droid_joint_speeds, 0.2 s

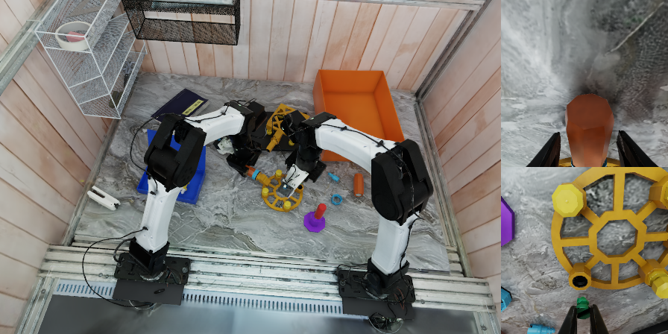R joints 36 111 83 -63 0 -111, 287 -99 66, -2 -1 -100, 56 83 -2, 13. L joints -30 124 93 -59 11 -91, 336 69 25, -9 -15 -99, 87 -50 0, 47. Camera -186 33 894, 52 3 -85, 7 -100 1

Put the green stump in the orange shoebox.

[-0.13, -0.13, 0.33, -0.28, -0.01, 0.65, 0.92, -0.01, -0.03, 0.18, -0.23, -0.03, -0.01, 0.47]
